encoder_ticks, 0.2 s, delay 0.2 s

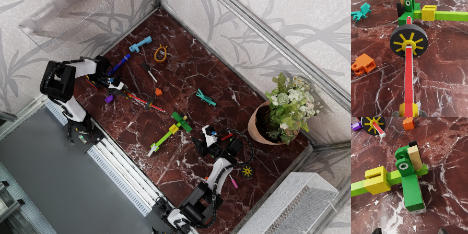R joints 5 114 70 -37 -62 -58, 354 -125 77, -1 88 -47, 92 -18 -34, 49. L joints 29 103 45 -53 67 113, 260 268 72, 31 -88 -35, -94 -33 -1, 17. Camera 179 -152 1166, 15 15 -98, 71 -70 0
2106,3349,2845,1622,1347,1393,49,2373,3217,2564,1440,2814,3331,17

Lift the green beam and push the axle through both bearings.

2123,3375,2849,1649,1365,1238,48,2373,3217,2564,1440,2814,3331,0
